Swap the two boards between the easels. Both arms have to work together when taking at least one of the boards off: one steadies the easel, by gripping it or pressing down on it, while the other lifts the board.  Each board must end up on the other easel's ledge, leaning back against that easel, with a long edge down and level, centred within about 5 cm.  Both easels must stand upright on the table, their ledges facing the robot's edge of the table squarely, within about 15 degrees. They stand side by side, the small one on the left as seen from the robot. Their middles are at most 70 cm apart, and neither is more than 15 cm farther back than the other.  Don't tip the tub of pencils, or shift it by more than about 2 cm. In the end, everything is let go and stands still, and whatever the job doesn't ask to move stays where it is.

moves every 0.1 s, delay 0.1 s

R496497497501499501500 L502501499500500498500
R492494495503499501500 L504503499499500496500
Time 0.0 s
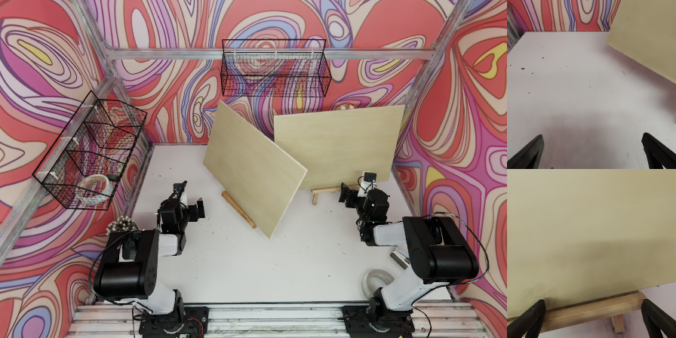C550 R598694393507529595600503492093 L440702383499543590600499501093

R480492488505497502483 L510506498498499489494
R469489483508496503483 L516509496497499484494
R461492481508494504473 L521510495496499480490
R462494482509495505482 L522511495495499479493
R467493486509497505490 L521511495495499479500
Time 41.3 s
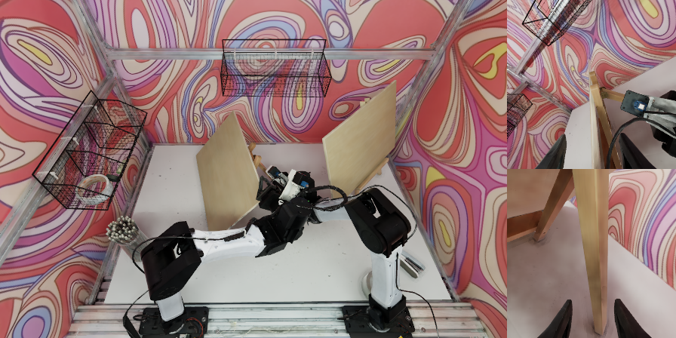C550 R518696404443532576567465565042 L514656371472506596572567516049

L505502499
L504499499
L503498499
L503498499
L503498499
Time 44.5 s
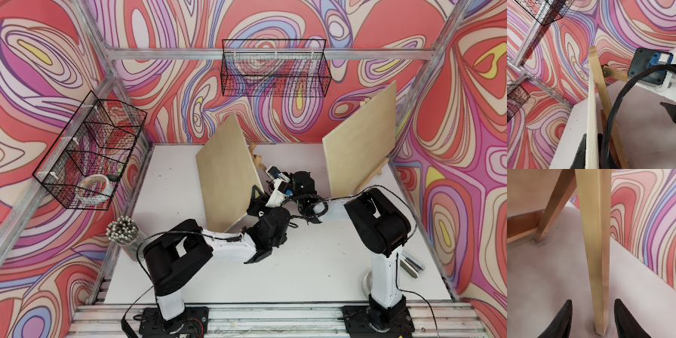C550 R518696404443532576567465565042 L504668373470504595571568520008

L495498499501499496493
L491491497502499493493
L488486496503499491493
L482477492504499488493
L479470490504499486493
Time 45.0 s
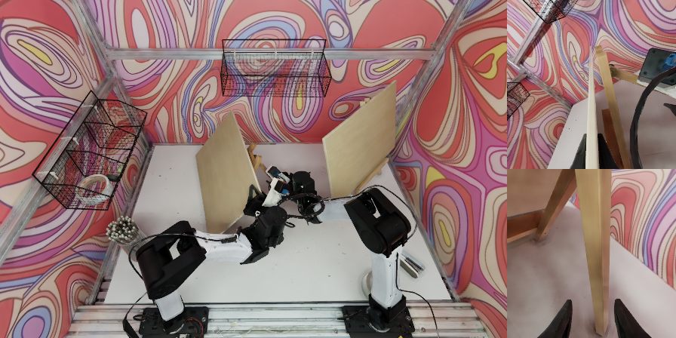C550 R518696404443532576567465565042 L500665372471504596575563520008

L478463488504499485493
L478458487504500486493
L479456486503500488493
L478456486503500490493
L479459488502499492493
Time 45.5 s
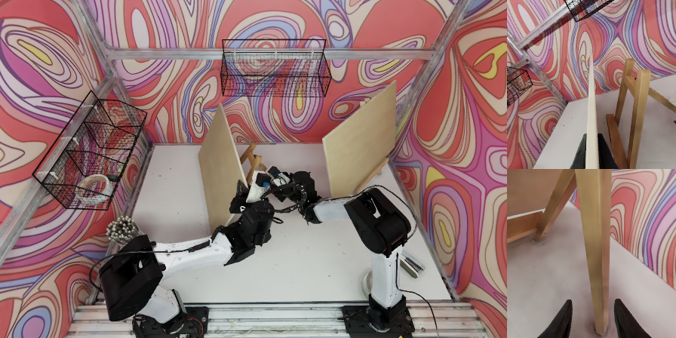C550 R518696404443532576567465565042 L491652367472506596587543523008

L482460490502499493493
L487465493502499496493
L492468494502500497493
L496473496
L498476497
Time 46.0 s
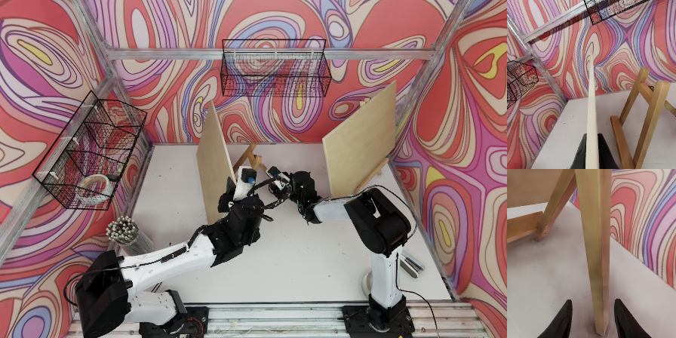C550 R518696404443532576567465565042 L486646365472508596590537523008

L499476498503499499493
L499475498503498499493
L498474498504498499493
L498474498504498499493
L498477498504498499493
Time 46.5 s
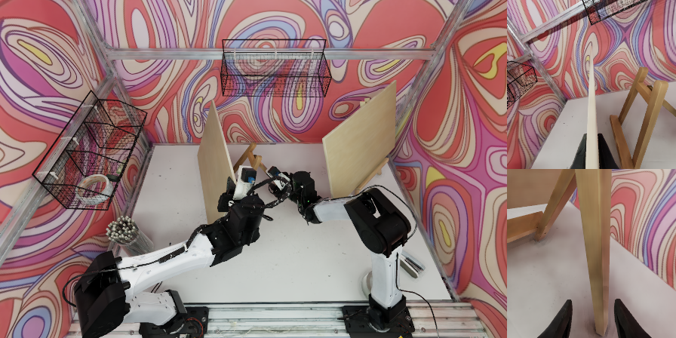C550 R518696404443532576567465565042 L486645365473508596590537522008

L497482497503498499493
L497489498
L498496499
hold
L502502500
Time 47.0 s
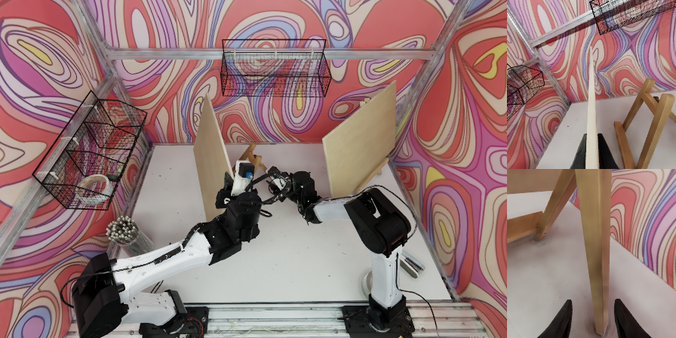C550 R518696404443532576567465565042 L484640365470505595590535527008

L502502500
L502503500
L502503500
L502503500
L502502500
L502503501
L502502501
L502502500
R501498498499501501500 L499501500500501499493
R502495497498503502500 L495499501500502498493
R504488494496506506500 L486494500502503496493
R505483489493509509500 L478489498503504494493
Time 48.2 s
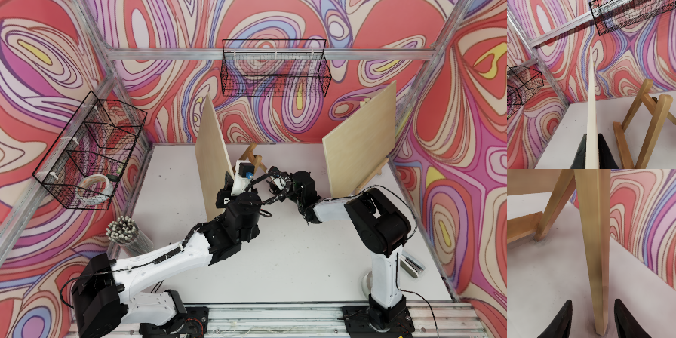C550 R519695404443531576568466565042 L485639365473505596591533524008

R502478484490512513500 L468483495506505491493
R498478480487513515500 L465479493507506489493
R499487484489511512500 L476485494505506492493
R498493485487511512500 L480484493506508492493
R497498484486511512500 L482484493507511493493
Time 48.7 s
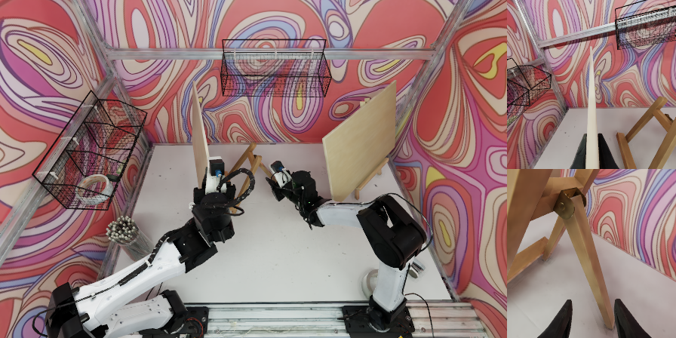C550 R518685398447529580579483558042 L471629361475500597595518524008

R495499483486511511500 L482485493507512493493
R491493481487511513500 L481478488510512491493
R490491481487511514500 L484474486512514491493
R492492484489511513500 L490477488511514492493
R490489486489511514500 L492474487513515492493
